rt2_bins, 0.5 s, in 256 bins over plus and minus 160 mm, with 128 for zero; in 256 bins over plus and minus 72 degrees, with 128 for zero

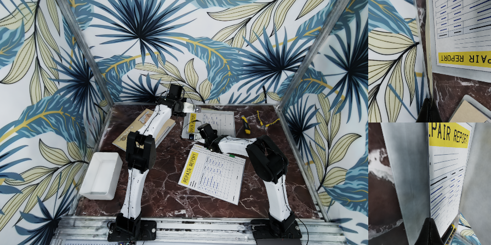R 472 -70 40, 74 -10 -67, 66 -7 75, 1. L 577 67 164, 59 -38 -71, -72 15 -68, 2. Camera -105 79 896, 62 0 -79, -1 -100 -1

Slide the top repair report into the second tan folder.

0 128 127 128 128 128 128 255 128 128 128 128 128 128 255
